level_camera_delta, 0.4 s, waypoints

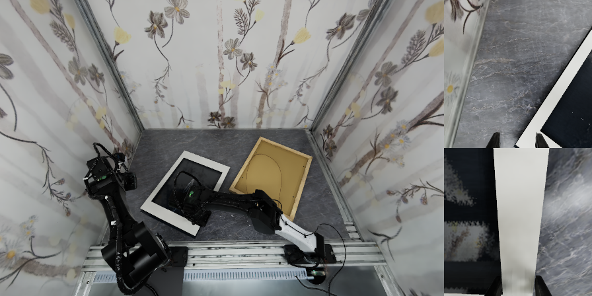R -93 848 273, 0 100 -1, 91 -1 -41, 24. L -388 695 389, -12 82 56, 98 1 20, 28. Camera 880, 1 77 64, 100 -1 0

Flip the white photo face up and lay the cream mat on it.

R497508495502499500496 L500500500500500500501
